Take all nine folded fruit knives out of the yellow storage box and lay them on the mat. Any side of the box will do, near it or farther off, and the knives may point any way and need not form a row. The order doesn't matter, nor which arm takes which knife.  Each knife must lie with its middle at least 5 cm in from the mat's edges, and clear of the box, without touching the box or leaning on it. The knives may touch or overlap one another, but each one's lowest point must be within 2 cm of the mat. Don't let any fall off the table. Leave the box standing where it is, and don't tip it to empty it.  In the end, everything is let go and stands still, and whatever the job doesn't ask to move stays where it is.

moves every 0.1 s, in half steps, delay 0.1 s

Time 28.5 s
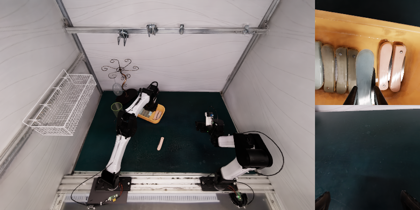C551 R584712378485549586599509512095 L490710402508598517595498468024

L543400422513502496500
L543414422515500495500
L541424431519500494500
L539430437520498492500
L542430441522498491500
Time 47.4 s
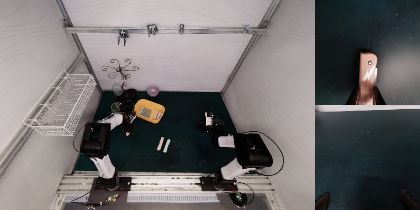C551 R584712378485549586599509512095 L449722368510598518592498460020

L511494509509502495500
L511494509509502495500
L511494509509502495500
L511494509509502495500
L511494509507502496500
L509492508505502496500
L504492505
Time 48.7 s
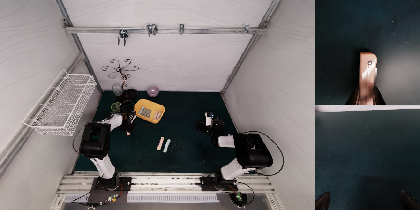C551 R584712378485549586599509512095 L450722369513597522591497460020

L499494503
L499494504
L497494505
L497494505
L499496503
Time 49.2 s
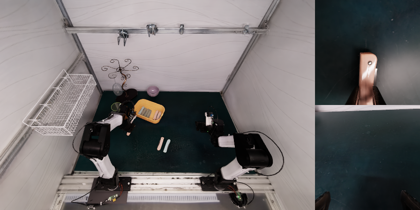C551 R584712378485549586599509512095 L450722369513597521591497460020

hold
hold
hold
hold
L500500500500500500516
L500500500500500500516
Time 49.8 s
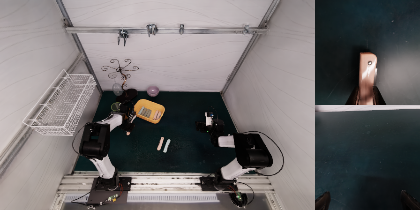C551 R584712378485549586599509512095 L450721369512597522591497460023

L500500500500500500511
hold
hold
hold
L502474506
L505448509
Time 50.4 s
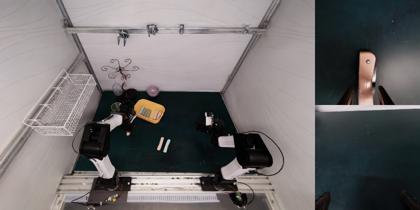C551 R584712378485549586599509512095 L450721369512597522591497460035

L511430522
L517426526
L523438526
L525450526490496501500
L529472531486496502500
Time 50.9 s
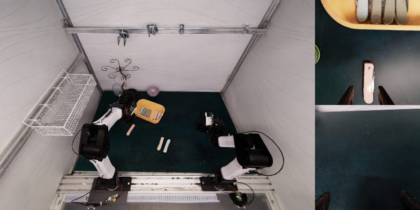C551 R584712378485549586599509512095 L453704378513595529591500458035

L530494537482494502500
L532516540480494502500
L533524544482494502500
L535528550484494503500
L536530554486494502500
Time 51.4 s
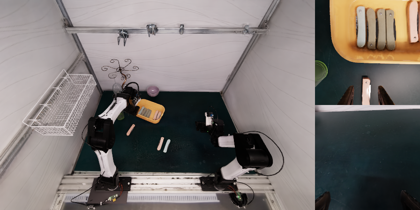C551 R584712378485549586599509512095 L461697391514595527591499459035

L536534556488494502500
L534536556486494502500
L534546554486494502500
L534556554486494502500
L520558525484496503500
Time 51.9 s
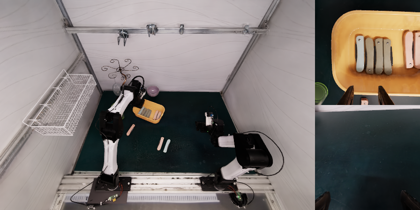C551 R584712378485549586599509512095 L468697405514595528592499460035

L511574509484496503500
L504580499485496505500
L506582505489496504500
L506578505489496504500
L504578501490498501500
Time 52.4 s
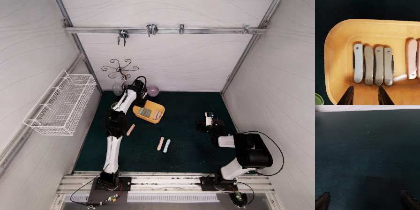C551 R584712378485549586599509512095 L470702409513596526592498461035

L503576497490498501500
L501574497492498500500
L502568499492498502500
L502564499494498502500
L502562499494498502500
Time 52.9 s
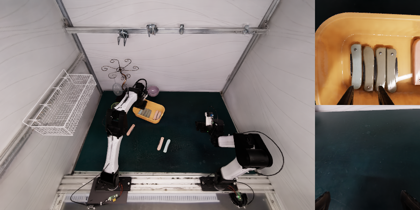C551 R584712378485549586599509512095 L471708409512596525592498461035

L501566496492498500500
L501560497492498500500
L501554497492498500500
L501552496492498502500
L500552494490498503500
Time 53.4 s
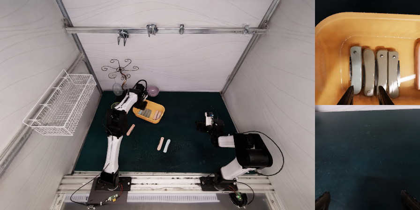C551 R584712378485549586599509512095 L471710410513596526592499461035

L500554492490498503500
L500552492490498501500
L501552491490498501500
L501546491490498501500
L500532494492498502500
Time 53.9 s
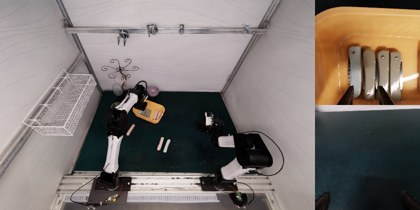C551 R584712378485549586599509512095 L471714409512596524592498461035

L501512497
hold
L500492500
L498494501
L498494501
L498494501
L498494501
L500494500
L500494500
L500494500
L500494500
L504504499502500499494
L506510498502500499494
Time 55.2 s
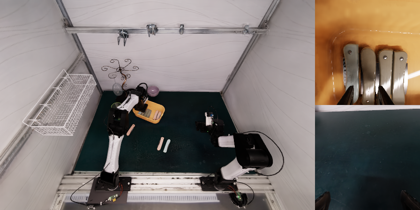C551 R584712378485549586599509512095 L471718409511597521592498462033

L508516498502500499490
L508510500502500499493
L508504504
L504500505
L503500503
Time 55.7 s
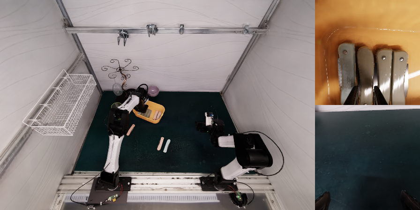C551 R584712378485549586599509512095 L472720408511597521592498462024

L503502503
hold
hold
hold
hold
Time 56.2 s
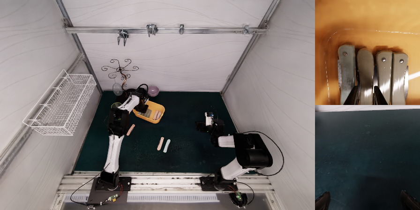C551 R584712378485549586599509512095 L472720408511597522592498462024

L500500500
L500502500
L500508500
L498512501
L498516501
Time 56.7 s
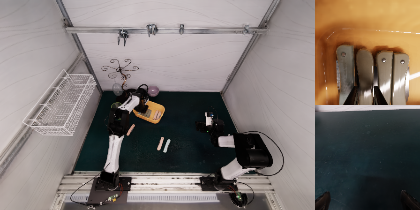C551 R584712378485549586599509512095 L472721408511597522592498462024

L500512500
L500506500
L499506498
L499506498
L499506498
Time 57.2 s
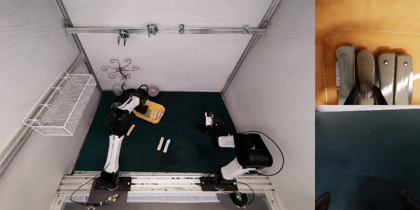C551 R584712378485549586599509512095 L472722409511597523592499462024

L499506498
L499506498
L499506498
L499506498
L499506498
L499506498
L499506498
L499506498
L501504497
L501504497
L501504497
L499504498497500499494
L499504498497500499494
L501504496497500499489
L501504496498500501489
L501504496498500501490
L499504496498500501494
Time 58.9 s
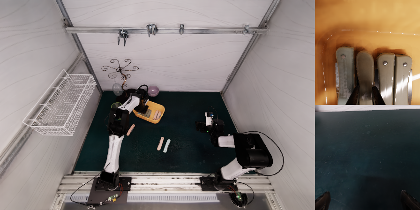C551 R584712378485549586599509512095 L472722409511597523592498462019

L499504496498500501494
L501484504498500501494
L505466511498500501504
L508446518
L510430524
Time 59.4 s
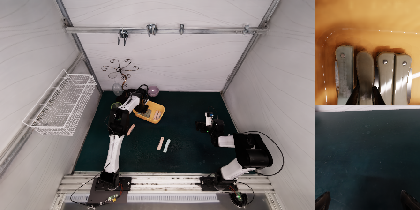C551 R584712378485549586599509512095 L472721409511597521592498462019

L511420522
L509418516504500499500
L506422506506500498500
L504428499508500498500
L502428480504500499500
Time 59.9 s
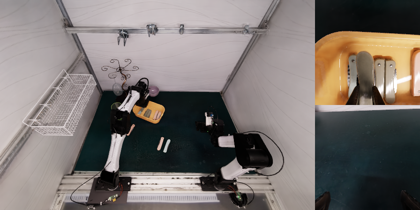C551 R584712378485549586599509512095 L474709413512597523592498462019

L502410472
L502406453506500498500
L501402437506500500500
L499412423510498499500
L498424425514498498500
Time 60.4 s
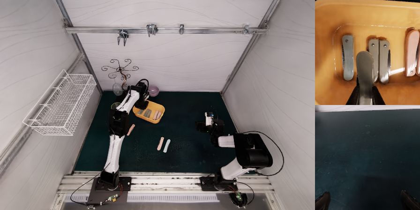C551 R584712378485549586599509512095 L473706403510598516592497461019

L497438432518498497500
L498442446522498495500
L500444452523498495500
L502446451523498495500
L501450449523498495500
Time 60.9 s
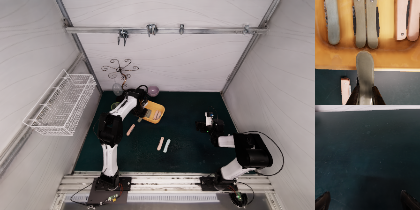C551 R584712378485549586599509512095 L471704383510599512592496461019

L501454449522498497500
L500468452522498497500
L501482456522498497500
L499502463520496496500
L500512473520496496500
